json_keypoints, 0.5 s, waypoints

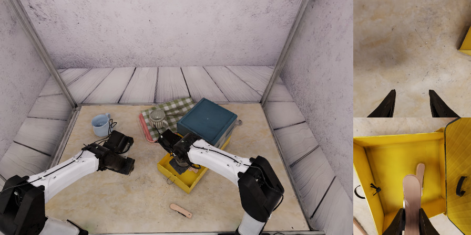R 283 -89 123, 34 -7 -94, 62 -73 28, 23. L 284 162 90, 30 -14 -94, -32 -95 4, 45. Camera -133 -57 890, 66 0 -75, -1 -100 -1
{"right": {"points": [242.2, -80.7, 235.0, 270.1, -73.0, 116.6, 296.7, -104.3, 128.6]}, "left": {"points": [248.0, 179.1, 203.4, 273.8, 131.3, 91.6, 294.6, 192.6, 89.0]}}

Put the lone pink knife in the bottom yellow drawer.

{"right": {"points": [257.8, -80.6, 203.1, 290.7, -70.2, 86.6, 313.9, -97.9, 96.7]}, "left": {"points": [247.9, 179.2, 203.4, 273.4, 131.0, 91.5, 294.5, 193.2, 88.9]}}
